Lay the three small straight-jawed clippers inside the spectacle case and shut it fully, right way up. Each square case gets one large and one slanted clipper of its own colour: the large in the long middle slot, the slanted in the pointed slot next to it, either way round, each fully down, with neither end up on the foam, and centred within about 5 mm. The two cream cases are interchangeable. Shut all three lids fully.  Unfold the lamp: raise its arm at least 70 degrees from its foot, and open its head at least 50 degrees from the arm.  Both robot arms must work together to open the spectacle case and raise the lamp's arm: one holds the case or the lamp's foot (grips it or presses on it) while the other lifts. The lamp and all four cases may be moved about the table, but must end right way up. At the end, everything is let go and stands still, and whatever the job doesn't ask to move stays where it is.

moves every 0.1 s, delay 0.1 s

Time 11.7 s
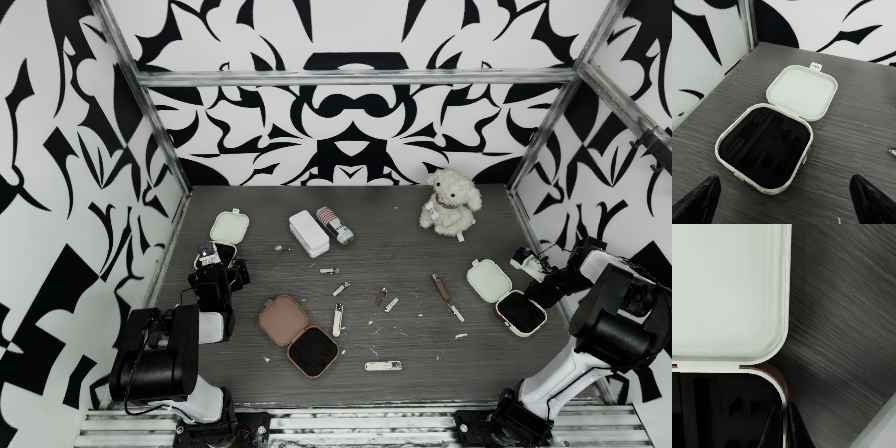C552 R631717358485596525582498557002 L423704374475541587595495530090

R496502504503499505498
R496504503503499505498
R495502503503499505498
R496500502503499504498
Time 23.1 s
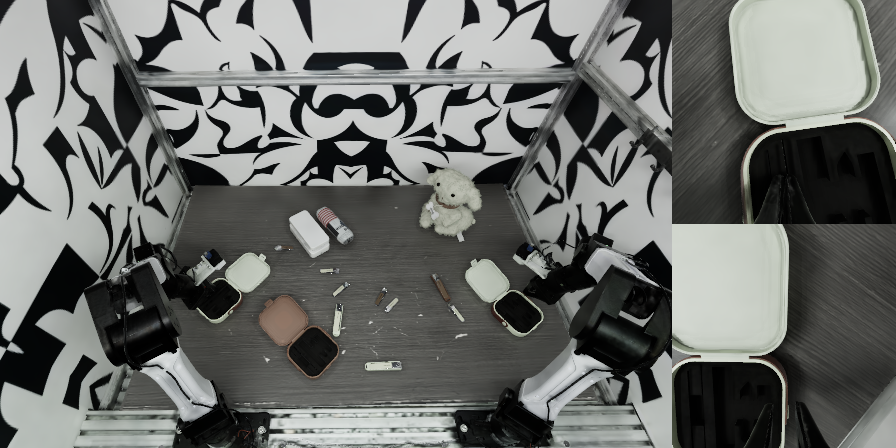C552 R630713359481594528582499558015 L418718363542583536568498426000

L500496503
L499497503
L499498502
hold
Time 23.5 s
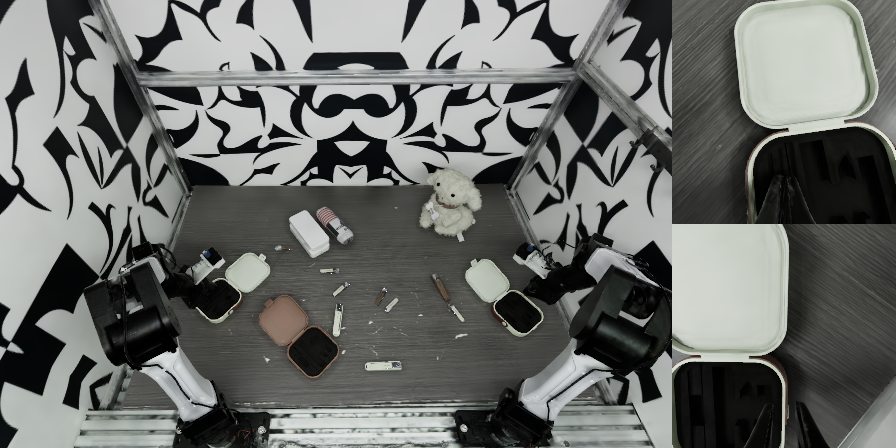C552 R630713359481594528582499558015 L418718364543582537568498426000

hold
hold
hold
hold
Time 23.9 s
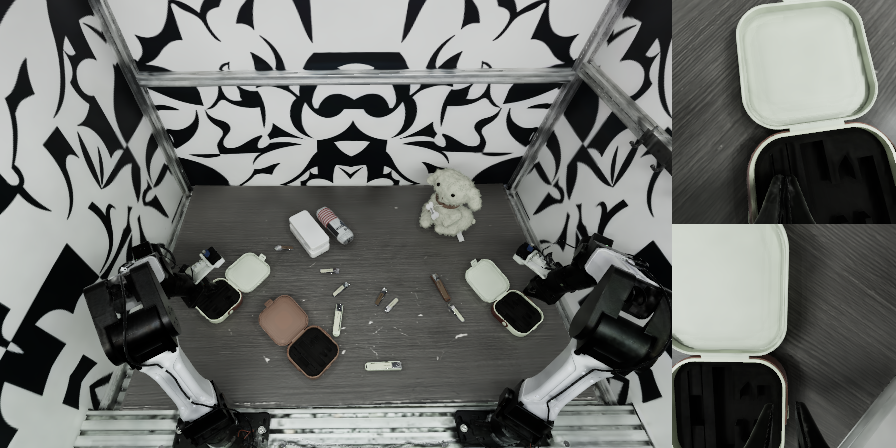C552 R630713359481594528582499558015 L418718364544582537568497426000

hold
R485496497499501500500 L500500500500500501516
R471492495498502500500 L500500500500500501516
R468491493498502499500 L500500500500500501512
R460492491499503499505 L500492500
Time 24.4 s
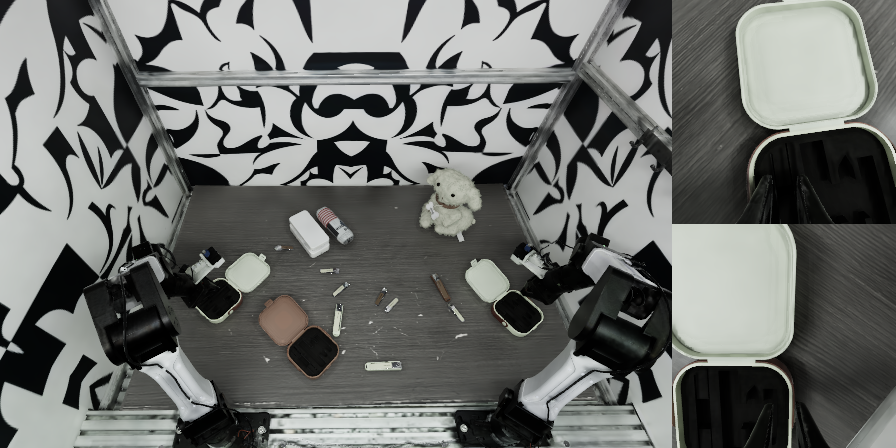C552 R625712359480594527581500558015 L418718364544582537568497426016

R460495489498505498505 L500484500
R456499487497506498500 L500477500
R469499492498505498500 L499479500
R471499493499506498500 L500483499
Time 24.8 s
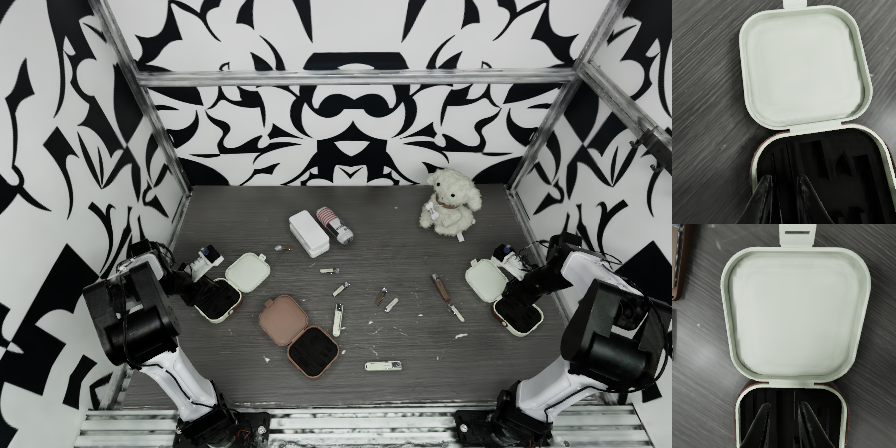C552 R611711356481595524582502557019 L417714364544582536568496426016

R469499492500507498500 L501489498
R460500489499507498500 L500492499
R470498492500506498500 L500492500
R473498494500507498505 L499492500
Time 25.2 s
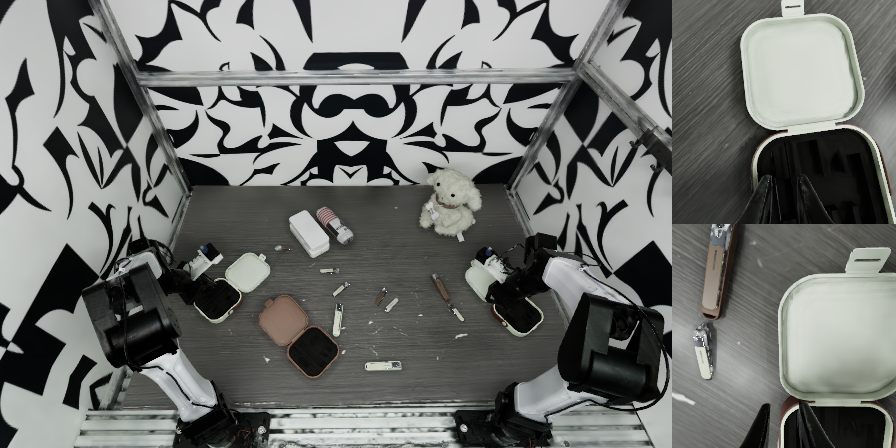C552 R600711353482596523583502556019 L418714364545582536568495426016

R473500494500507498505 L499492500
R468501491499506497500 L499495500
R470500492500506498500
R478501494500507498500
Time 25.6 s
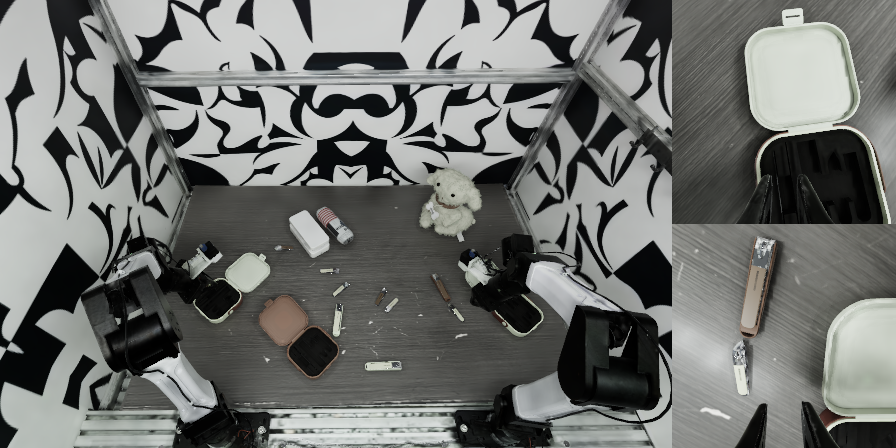C552 R589712351484596521585502553023 L418711364544582537568498426016

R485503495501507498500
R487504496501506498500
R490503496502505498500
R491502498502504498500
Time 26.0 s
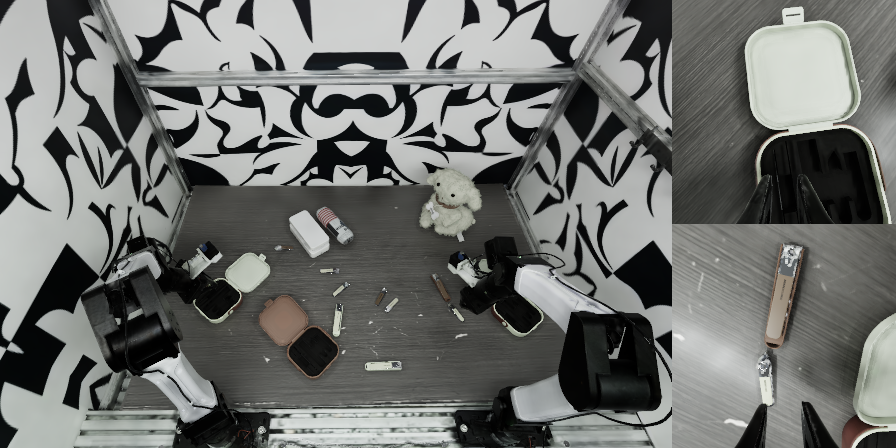C552 R585714350486597520587502550023 L417711364543582537568498426016

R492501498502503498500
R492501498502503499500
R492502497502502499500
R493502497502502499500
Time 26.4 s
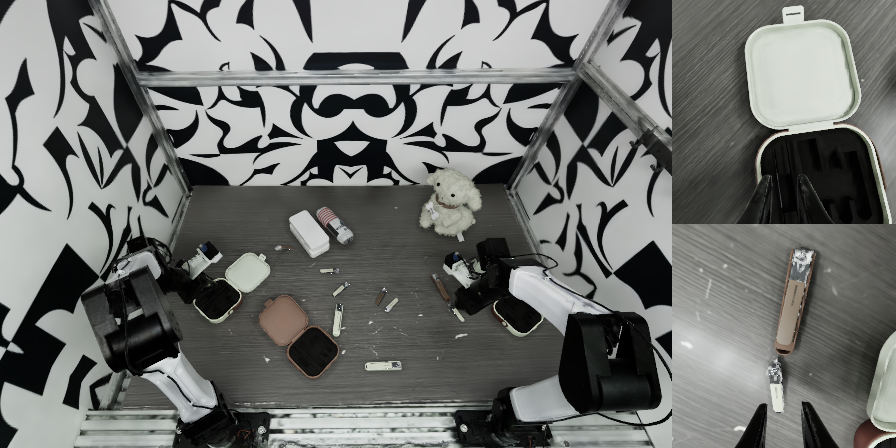C552 R583714350486597520587502549023 L417711364543582537568498426016

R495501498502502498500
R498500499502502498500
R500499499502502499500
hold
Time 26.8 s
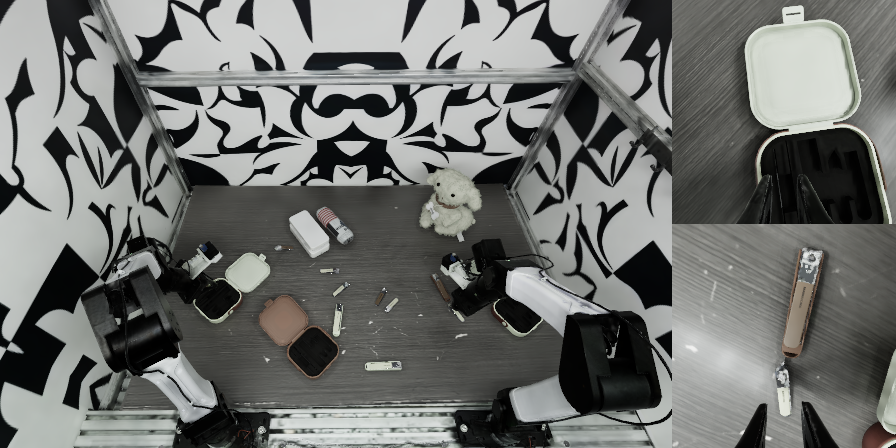C552 R582715350487597520588502548023 L417711364543582537568498426016

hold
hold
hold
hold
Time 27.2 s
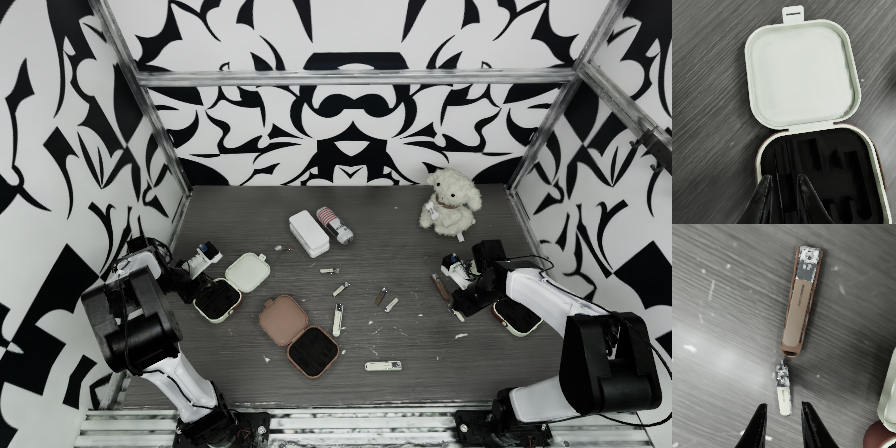C552 R582714349488597521588501547023 L417711364543582537568498426016

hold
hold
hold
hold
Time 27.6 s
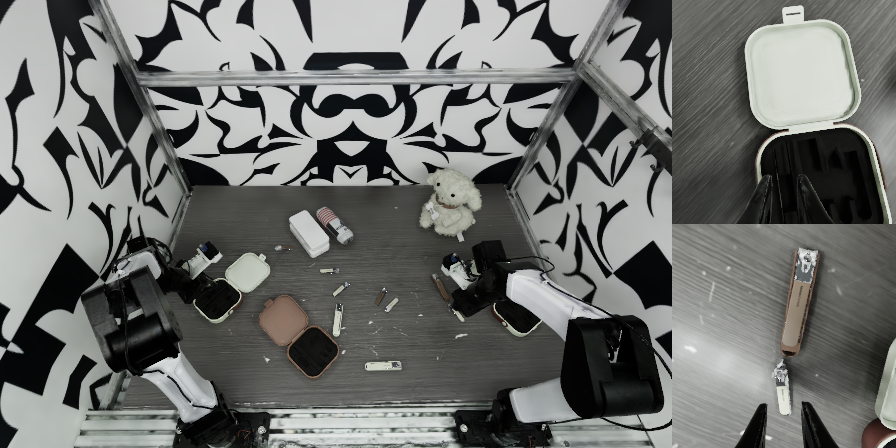C552 R582714349488597522588500547023 L417711364543582537568498426016

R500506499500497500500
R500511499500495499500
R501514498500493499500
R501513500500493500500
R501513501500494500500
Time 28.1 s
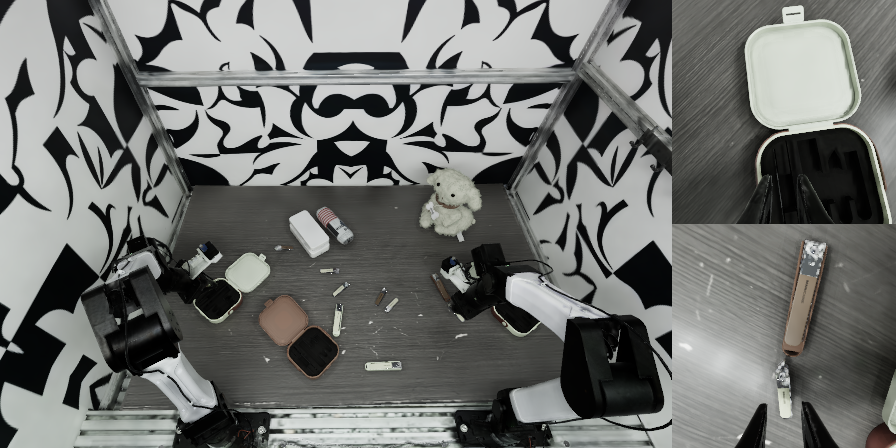C552 R582717349488597523587499550023 L417711364543582537568498426016

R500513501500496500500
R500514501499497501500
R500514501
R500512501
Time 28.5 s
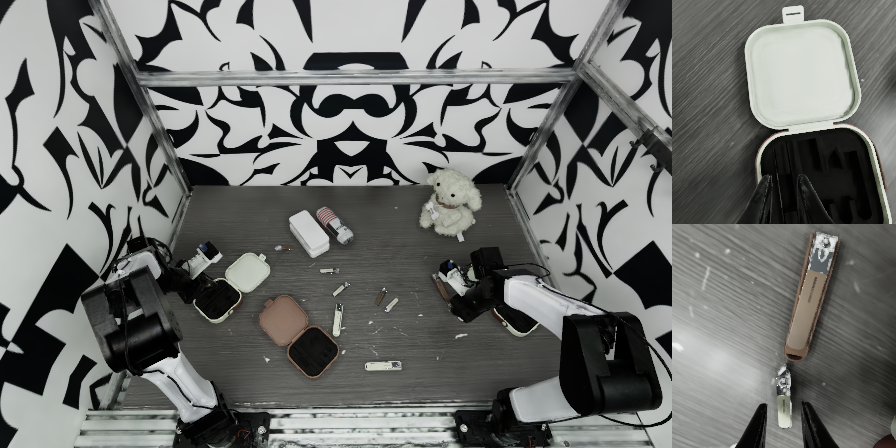C552 R582720349488597523585498552023 L417711364543582537568498426016

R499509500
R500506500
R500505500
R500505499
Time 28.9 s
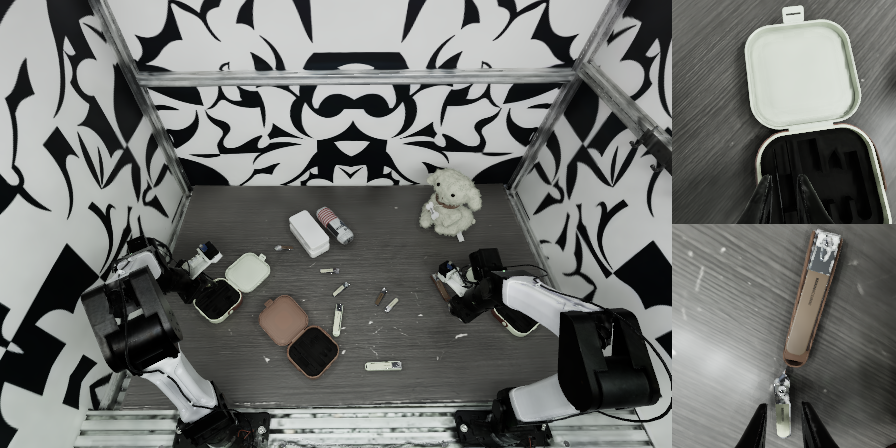C552 R582721349488597523585498553023 L417711364543582537568498426016

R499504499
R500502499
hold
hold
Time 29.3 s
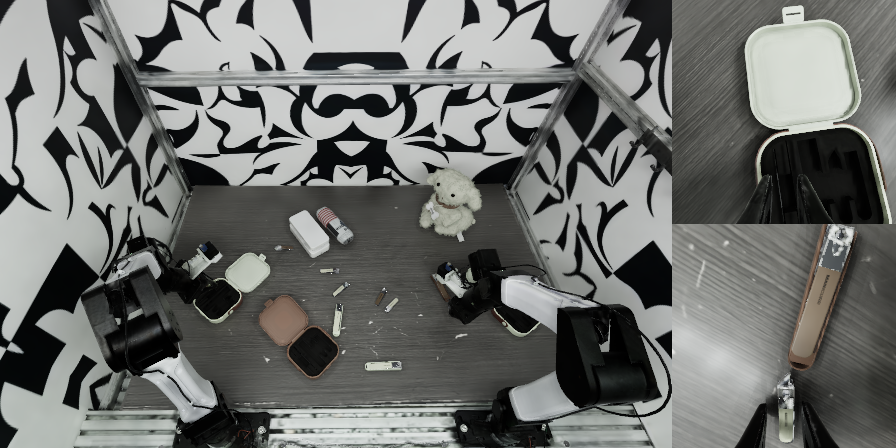C552 R581722349486597521584500554023 L417711364543582537568498426016

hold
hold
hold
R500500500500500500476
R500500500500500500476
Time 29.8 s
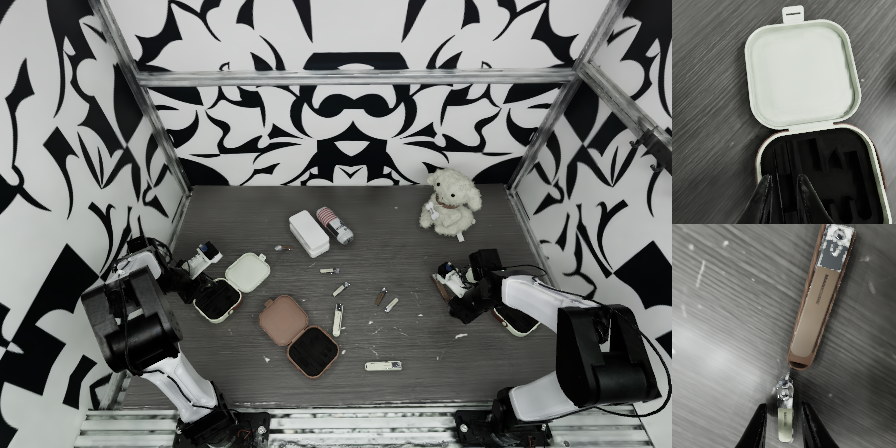C552 R581722349486597522584500554011 L417711364543582537568498426016

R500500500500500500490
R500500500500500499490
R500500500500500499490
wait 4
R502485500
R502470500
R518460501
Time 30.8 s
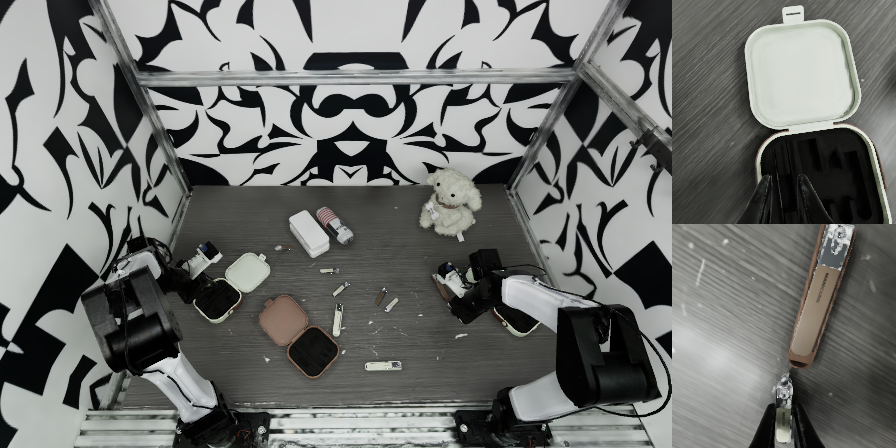C552 R582721348487597520584501554011 L417711364543582537568498426016

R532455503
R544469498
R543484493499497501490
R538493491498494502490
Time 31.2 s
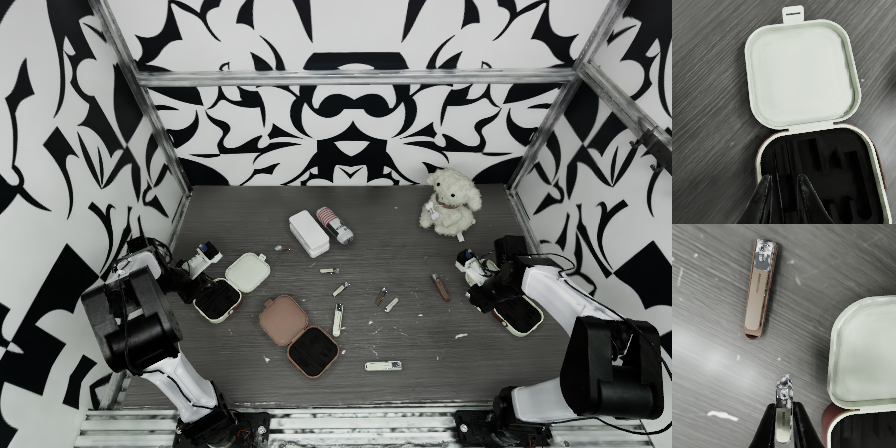C552 R595711350489597523587498549011 L417711364543582537568498426016

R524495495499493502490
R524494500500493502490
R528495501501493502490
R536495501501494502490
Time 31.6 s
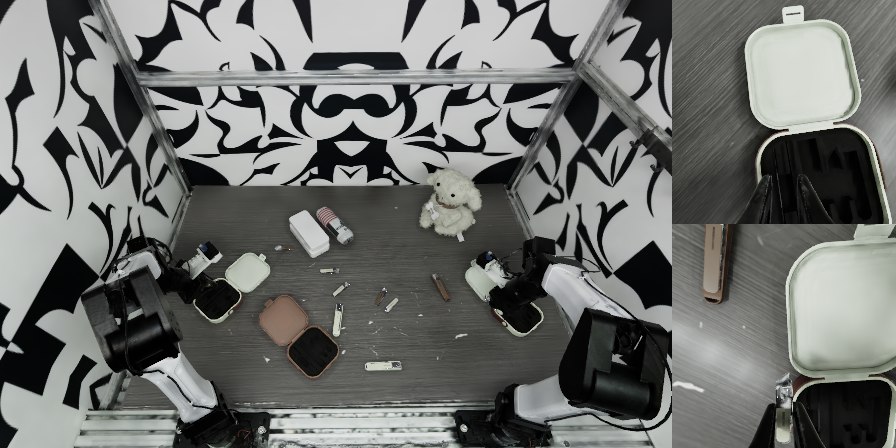C552 R608710349489597521586499551011 L417711364543582537568498426016

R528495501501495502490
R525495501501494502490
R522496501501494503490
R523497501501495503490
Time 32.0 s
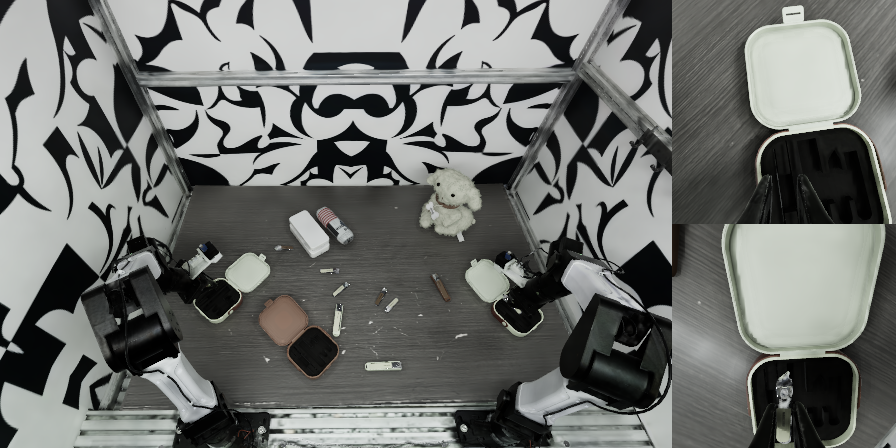C552 R619711350489597522585498553011 L417711364543582537568498426016

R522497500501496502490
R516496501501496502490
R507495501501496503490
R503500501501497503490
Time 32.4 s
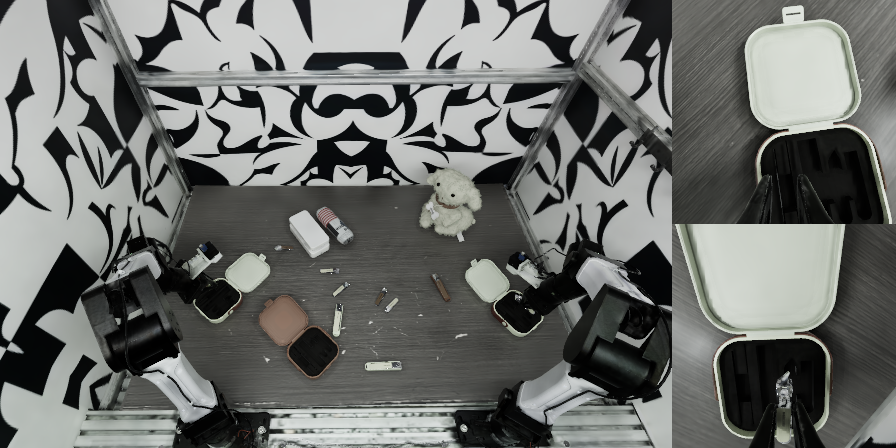C552 R625711350489597522584498554011 L417711364543582537568498426016

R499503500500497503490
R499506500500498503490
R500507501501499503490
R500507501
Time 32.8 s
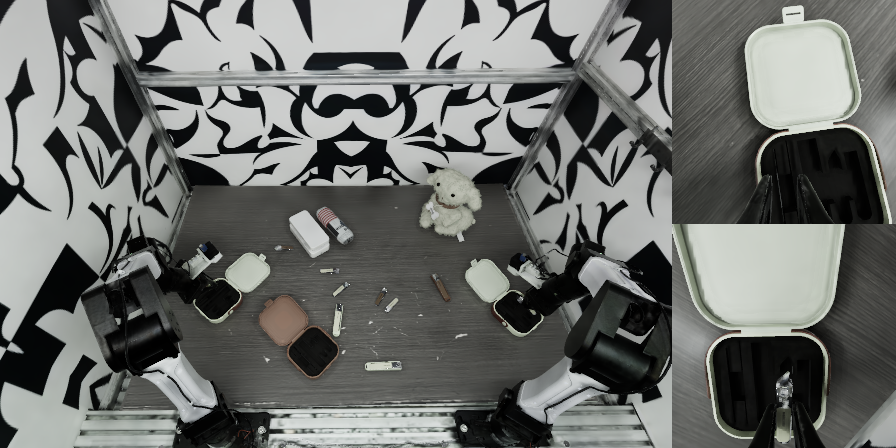C552 R626712349487597520583499555011 L417711364543582537568498426016

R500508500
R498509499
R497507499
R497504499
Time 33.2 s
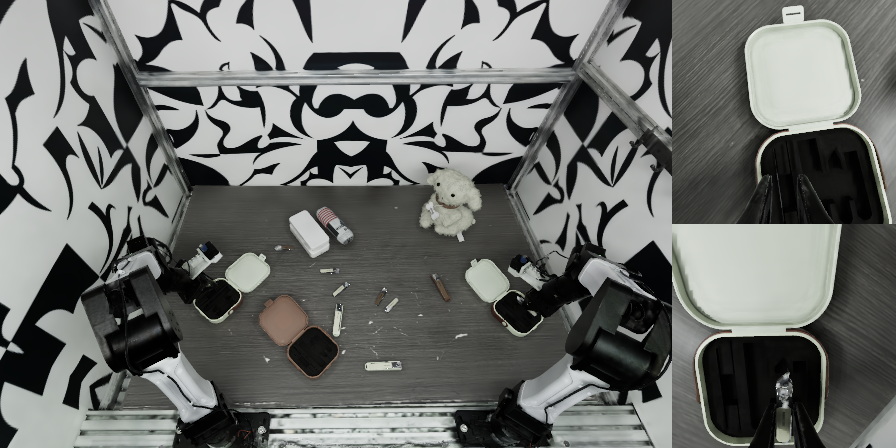C552 R627715350488597521584499555011 L417711364543582537568498426016

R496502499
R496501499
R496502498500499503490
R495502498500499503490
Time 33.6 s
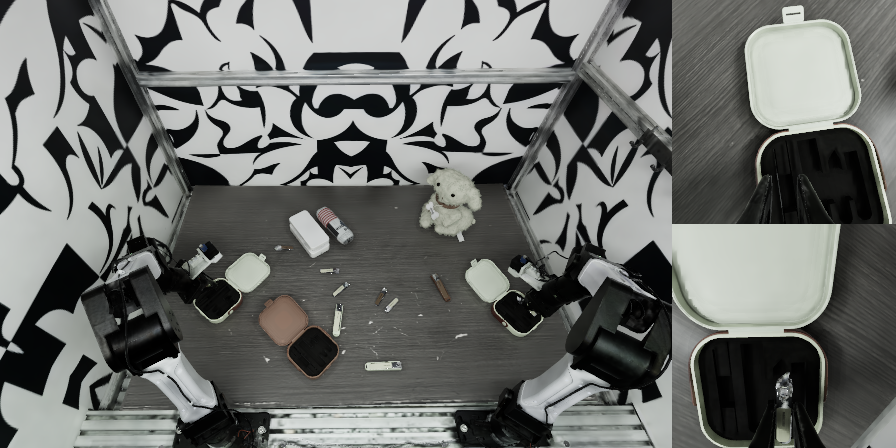C552 R627715350487597522583498555011 L417711364543582537568498426016

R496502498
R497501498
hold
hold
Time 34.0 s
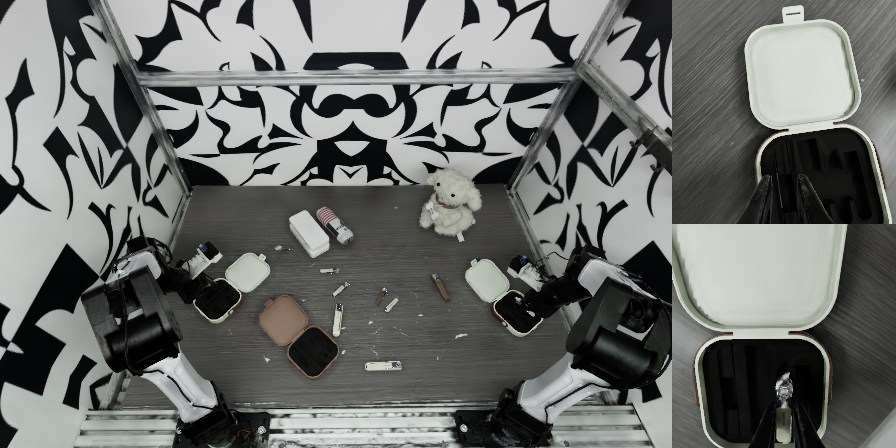C552 R626715350486596522583500556011 L417711364543582537568498426016

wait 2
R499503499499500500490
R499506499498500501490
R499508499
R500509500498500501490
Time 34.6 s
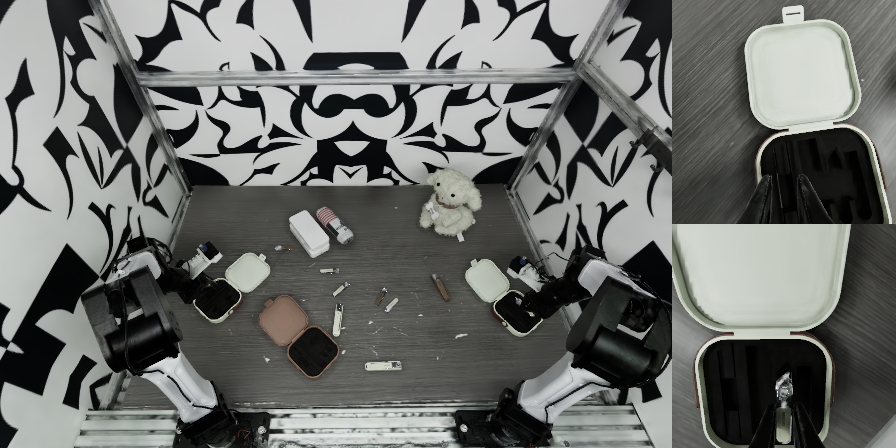C552 R626717349484597520583502556011 L417711364543582537568498426016

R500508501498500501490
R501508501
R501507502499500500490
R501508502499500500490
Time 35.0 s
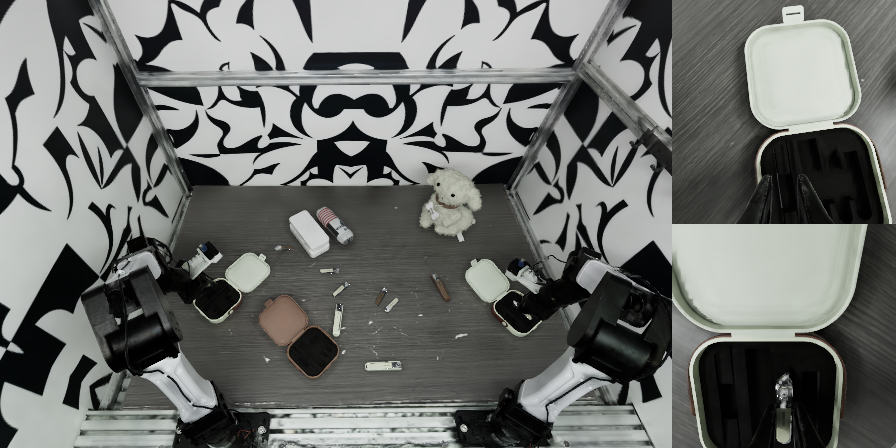C552 R626718349483597519583504556011 L417711364543582537568498426016

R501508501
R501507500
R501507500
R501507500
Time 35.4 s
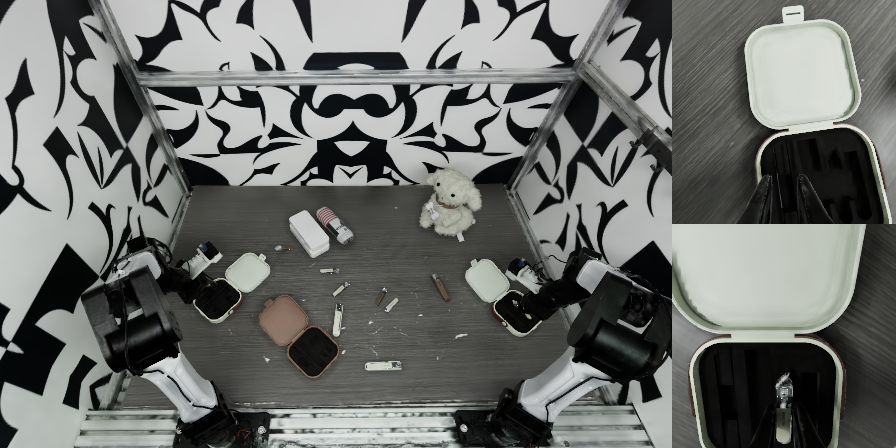C552 R626718349482596519583504555011 L417711364543582537568498426016

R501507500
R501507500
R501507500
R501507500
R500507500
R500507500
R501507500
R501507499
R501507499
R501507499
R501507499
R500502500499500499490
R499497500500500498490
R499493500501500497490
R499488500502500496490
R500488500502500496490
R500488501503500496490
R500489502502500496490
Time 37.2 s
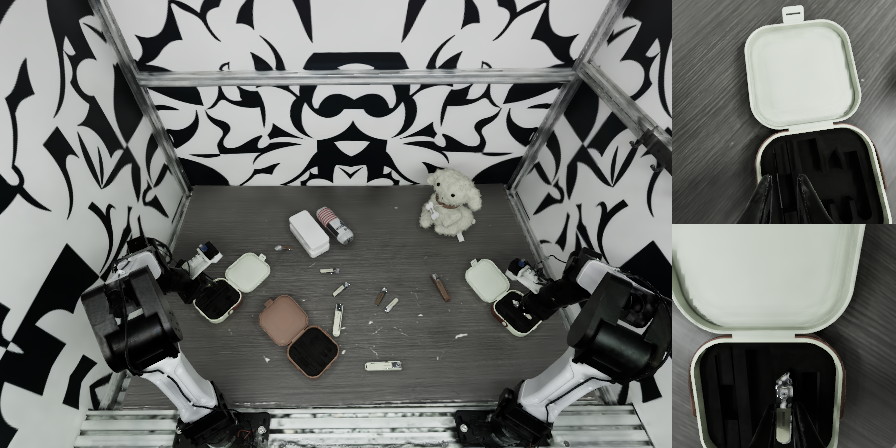C552 R625718349482596520583504555011 L417711364543582537568498426016

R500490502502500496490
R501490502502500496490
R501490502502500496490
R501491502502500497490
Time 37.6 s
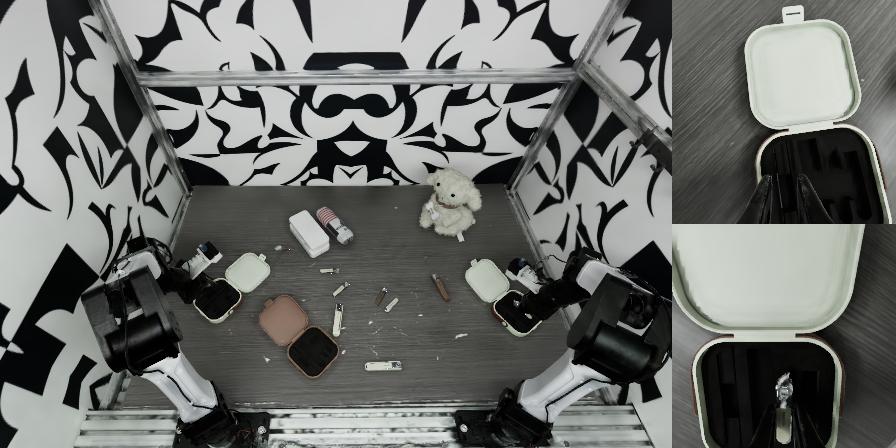C552 R626716349485596521583501556011 L417711364543582537568498426016

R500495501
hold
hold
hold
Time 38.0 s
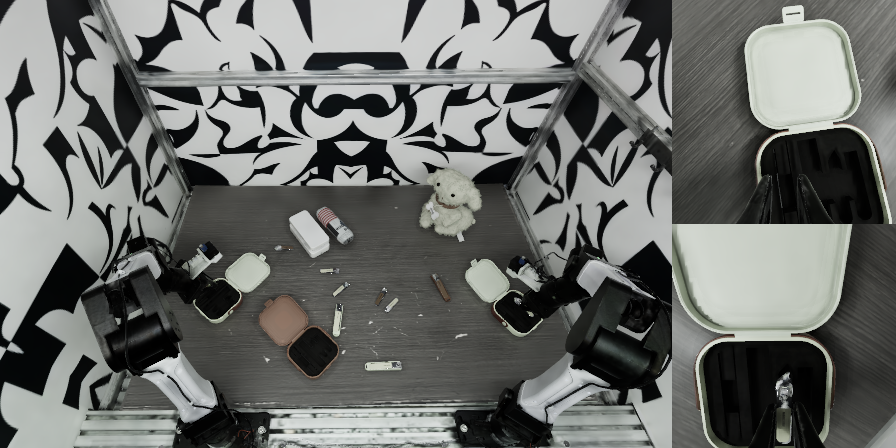C552 R626716350486597522583500556011 L417711364543582537568498426016

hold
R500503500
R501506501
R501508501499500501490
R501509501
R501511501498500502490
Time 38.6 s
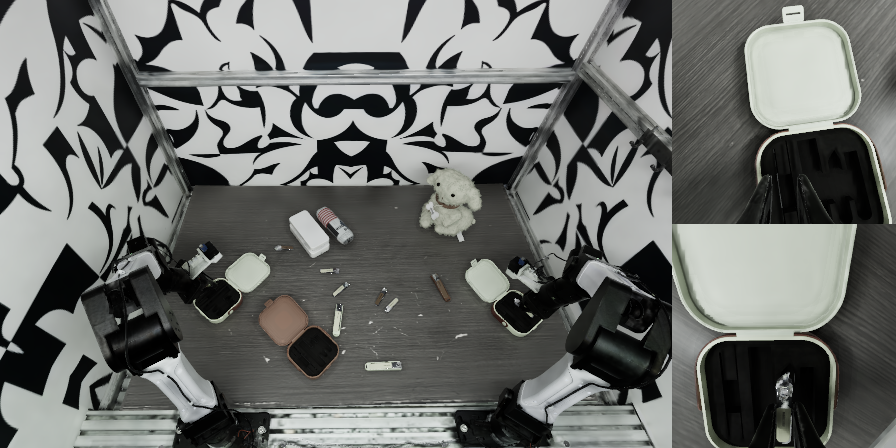C552 R626716349486597522583500556011 L417711364543582537568498426016

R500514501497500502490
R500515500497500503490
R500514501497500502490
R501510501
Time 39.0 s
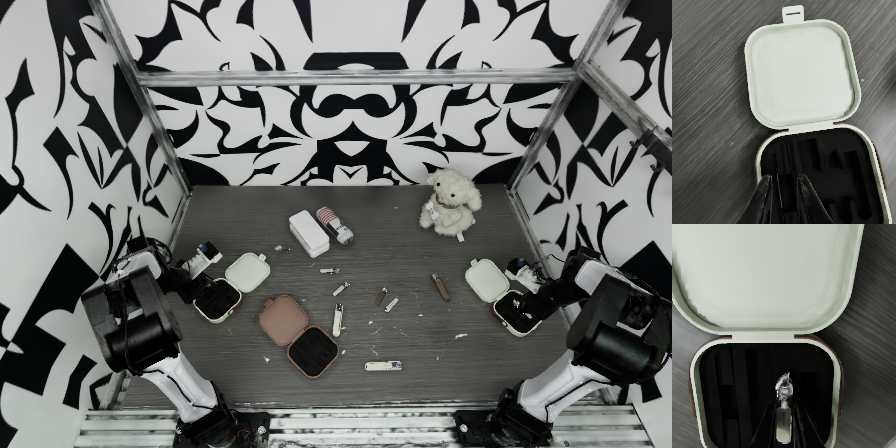C552 R626718350485597520583501555011 L417712364543582537568498426016

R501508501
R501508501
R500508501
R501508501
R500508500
